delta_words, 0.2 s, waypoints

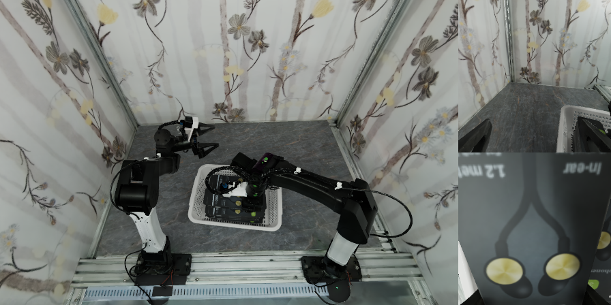R 60 747 347, -15 99 2, 10 -1 99, 71. L -72 620 563, 98 -9 20, 20 -2 -98, 94. Camera 883, -1 79 61, 100 2 0

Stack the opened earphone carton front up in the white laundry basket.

R right 1 up 2 near 1 tipnear 1 tipright 1 close 10 L right 0 open 1
